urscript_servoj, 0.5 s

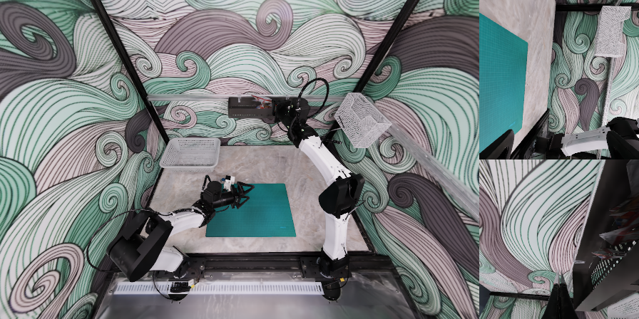R joints 18 123 125 -1 0 86, 610 -104 436, 95 32 4, 6 -6 -100, 1. L joints -32 85 28 43 36 -83, 270 13 170, 34 -92 -20, 8 -18 98, 90. Camera -58 59 800, 65 0 -76, 0 -100 0
servoj([0.3154, 2.1388, 2.1779, -0.0149, -0.0052, 1.4969]) # right
rq_move(253) # right
servoj([-0.5576, 1.4896, 0.4945, 0.7456, 0.6347, -1.4418]) # left
rq_move(3) # left

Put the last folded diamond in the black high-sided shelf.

servoj([0.3183, 2.3642, 2.5159, -0.1396, -0.0054, 1.4200]) # right
rq_move(255) # right
rq_move(0) # left
